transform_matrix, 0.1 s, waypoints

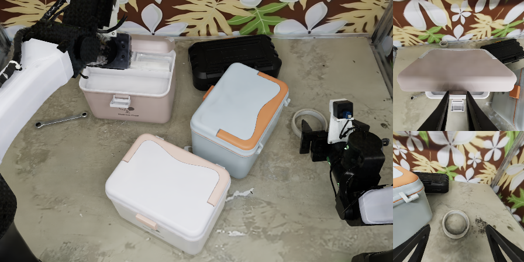R 354 -295 104, 96 0 -29, 3 -99 10, 96. L 457 169 237, 66 -9 -74, -13 -99 0, 31. Camera -98 16 789, 54 -2 -84, -3 -100 0
right matrix: 0.287 0.027 0.958 0.354 0.100 -0.995 -0.002 -0.295 0.953 0.097 -0.288 0.104; gripper: 0.096
left matrix: 0.738 -0.128 0.662 0.457 -0.096 -0.992 -0.085 0.169 0.668 0.000 -0.745 0.237; gripper: 0.031

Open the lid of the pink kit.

right matrix: 0.286 0.027 0.958 0.354 0.100 -0.995 -0.002 -0.295 0.953 0.097 -0.288 0.104
left matrix: 0.687 -0.128 0.716 0.474 -0.088 -0.992 -0.092 0.166 0.722 0.000 -0.692 0.257; gripper: 0.026
